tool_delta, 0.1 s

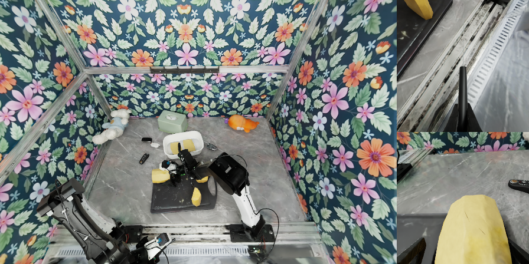R -197 847 374, -91 40 -13, -11 7 99, 92. L -148 797 53, 57 76 33, 51 -1 -86, 9. Camera 889, 0 78 63, 100 1 0

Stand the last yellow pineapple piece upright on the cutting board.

R503506497498501501501 L500500500500500500491
